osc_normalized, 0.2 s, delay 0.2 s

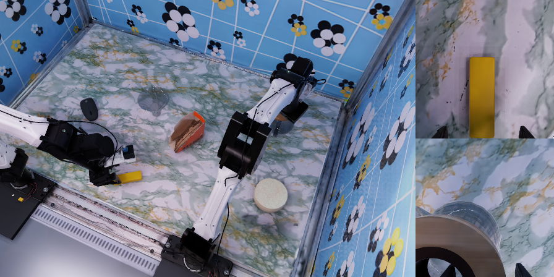R 528 -404 104, 33 -14 -93, -40 -92 0, 47. L 127 27 60, 24 -32 -91, -80 -60 0, 60. Camera -190 -422 1011, 49 21 -85, 40 -92 0

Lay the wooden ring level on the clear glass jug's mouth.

[-0.001, 0.002, 0.009, 0.000, 0.000, 0.000, -0.03, 0.000, 0.000, 0.000, 0.000, 0.000, 0.000, -0.28]
